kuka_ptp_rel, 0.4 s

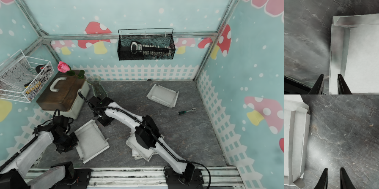R joints 58 146 142 -75 1 4, 293 141 78, 12 15 -98, 79 -61 0, 20. L joints 9 64 35 -60 0 -31, 147 328 47, -1 0 -100, 65 -76 0, 21. Camera -53 -79 796, 62 0 -78, 0 -100 0

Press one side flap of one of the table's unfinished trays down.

R: GRIP(19.3)
L: PTP_REL {A1 0.07, A2 0.09, A3 0.00, A4 0.12, A5 0.00, A6 0.09}
L: GRIP(20.3)
